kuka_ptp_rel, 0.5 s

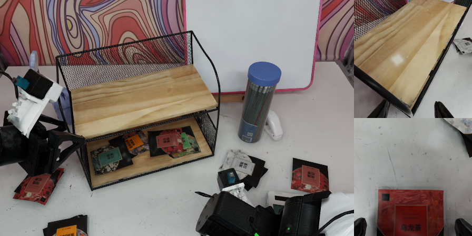R joints 66 79 29 -20 24 44, 164 -103 25, 50 12 -86, 28 -96 2, 93. L joints -6 51 33 -18 30 21, 276 188 188, 64 -58 -51, -67 -75 1, 46. Camera -65 -5 572, 70 1 -71, -1 -100 -2

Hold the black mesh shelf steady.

R: PTP_REL {A1 1.05, A2 -4.56, A3 3.38, A4 -8.35, A5 0.41, A6 0.99}
R: GRIP(93.7)
L: PTP_REL {A1 0.00, A2 0.00, A3 0.00, A4 -0.02, A5 0.00, A6 -0.32}
L: GRIP(0.6)
